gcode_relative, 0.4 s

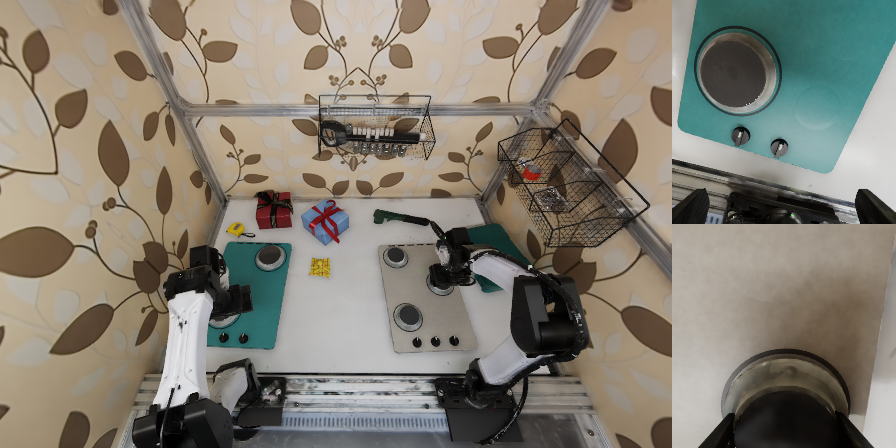R 319 -284 47, 22 1 -98, 6 -100 0, 62. L 171 350 168, 18 5 -98, 28 -96 0, 93. Camera -117 54 888, 63 1 -78, 1 -100 -1

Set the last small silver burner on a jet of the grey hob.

T1 G91 G1 X0.0 Y0.0 Z0.0 A0.1 B-0.2 C0.0 S54.0
T2 G91 G1 X0.3 Y-0.4 Z0.1 A0.0 B-0.2 C0.0 S93.3
